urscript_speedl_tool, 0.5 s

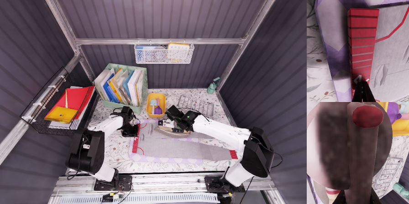R 143 670 359, 1 88 48, 4 -48 88, 25. L -123 745 309, 32 95 -2, 95 -32 -5, 0. Camera 798, 0 78 63, 100 0 0

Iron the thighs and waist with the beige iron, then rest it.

speedl(in_tool([0.111, 0.008, 0.007, -0.03, -0.02, 0.01]), a=5) # right
rq_move(255) # right
speedl(in_tool([0.000, 0.000, 0.000, 0.00, 0.00, 0.00]), a=5) # left
rq_move(255) # left
